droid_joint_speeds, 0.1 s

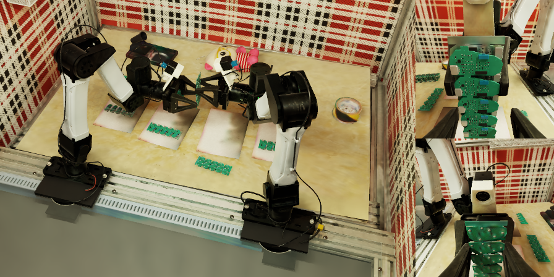R joints 25 94 35 58 -65 0, 263 -12 204, 0 100 -1, 100 0 -3, 36. L joints -27 105 32 73 63 -1, 256 5 163, -2 -100 0, -100 2 3, 59. Camera -705 -290 1068, 66 18 -73, 26 -97 0

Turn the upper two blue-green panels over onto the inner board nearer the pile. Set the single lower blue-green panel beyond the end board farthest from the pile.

[0.00, 0.00, 0.00, 0.00, 0.00, 0.00, 0.71, -0.01, -0.06, -0.01, -0.11, -0.01, 0.00, 0.33]
